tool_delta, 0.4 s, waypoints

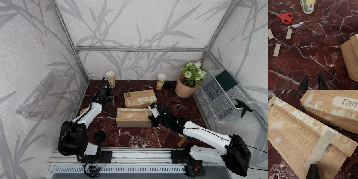R 119 739 369, -57 66 49, 76 19 63, 0. L -195 738 525, 1 75 67, 100 -2 1, 16. Camera 879, 1 76 65, 100 -1 0

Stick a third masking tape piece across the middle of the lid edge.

R493502501499497500500 L513475546494497506509
